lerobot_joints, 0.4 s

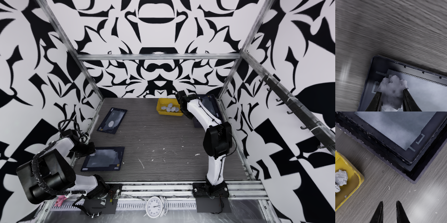R joints 20 115 106 -67 28 69, 437 -229 152, 33 -37 -87, -78 -62 -4, 20. L joints 36 84 45 -42 4 16, 215 448 29, 14 3 -99, 34 -94 2, 30. Camera -49 -55 801, 62 -1 -78, -1 -100 1
{"right_j1.pos": 20.3, "right_j2.pos": 115.3, "right_j3.pos": 106.0, "right_j4.pos": -67.0, "right_j5.pos": 27.6, "right_j6.pos": 69.0, "right_grip.pos": 21, "left_j1.pos": 35.7, "left_j2.pos": 84.0, "left_j3.pos": 45.2, "left_j4.pos": -41.9, "left_j5.pos": 3.8, "left_j6.pos": 16.0, "left_grip.pos": 32}

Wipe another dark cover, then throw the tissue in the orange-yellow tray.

{"right_j1.pos": 20.3, "right_j2.pos": 115.3, "right_j3.pos": 106.0, "right_j4.pos": -67.0, "right_j5.pos": 27.6, "right_j6.pos": 69.0, "right_grip.pos": 22, "left_j1.pos": 34.4, "left_j2.pos": 85.2, "left_j3.pos": 43.2, "left_j4.pos": -37.8, "left_j5.pos": 2.8, "left_j6.pos": 13.6, "left_grip.pos": 0}
